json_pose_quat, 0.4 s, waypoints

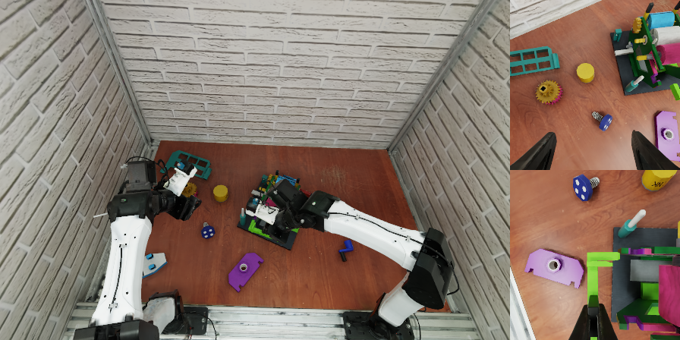R 232 36 164, 14 44 -89, 93 -35 -3, 9. L 286 275 251, 58 -36 -73, -53 -85 0, 72. Camera -111 93 905, 61 -2 -79, 2 -100 4
{"right": {"position": [0.232, 0.036, 0.164], "rotation": [0.147, -0.801, -0.549, -0.188], "gripper": 0.009}, "left": {"position": [0.286, 0.275, 0.251], "rotation": [0.102, 0.895, -0.255, 0.351], "gripper": 0.072}}

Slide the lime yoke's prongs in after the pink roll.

{"right": {"position": [0.246, 0.039, 0.150], "rotation": [0.141, -0.802, -0.537, -0.220], "gripper": 0.000}, "left": {"rotation": [0.103, 0.893, -0.260, 0.353]}}
